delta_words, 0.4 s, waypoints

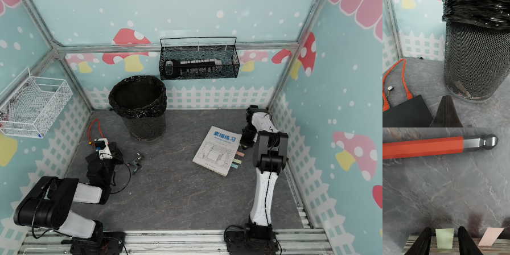R 294 853 564, -1 100 0, -40 0 -92, 33. L -357 738 487, -3 7 100, 99 -10 4, 0. Camera 882, 0 78 63, 100 0 0

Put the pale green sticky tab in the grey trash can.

R down 6 near 1 tipnear 1 close 6 L right 0 tipaway 0
